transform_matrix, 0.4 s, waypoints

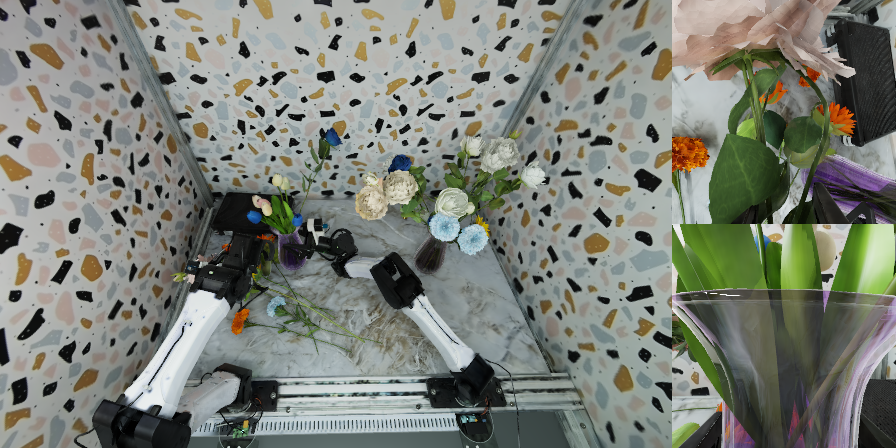R 433 199 149, 5 94 33, 100 -6 1, 75. L 257 320 212, 55 35 -76, 84 -22 50, 30. Camera -130 61 881, 64 -2 -76, -2 -100 1
right matrix: -0.025 0.998 0.050 0.433 -0.333 -0.055 0.941 0.199 0.943 0.007 0.334 0.149; gripper: 0.075
left matrix: -0.007 0.838 0.546 0.257 0.908 -0.223 0.355 0.320 0.419 0.498 -0.759 0.212; gripper: 0.030

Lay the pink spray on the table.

right matrix: -0.026 0.998 0.049 0.433 -0.333 -0.055 0.941 0.199 0.943 0.008 0.334 0.149; gripper: 0.069
left matrix: -0.076 0.909 0.409 0.241 0.914 -0.101 0.394 0.325 0.399 0.404 -0.823 0.163; gripper: 0.025
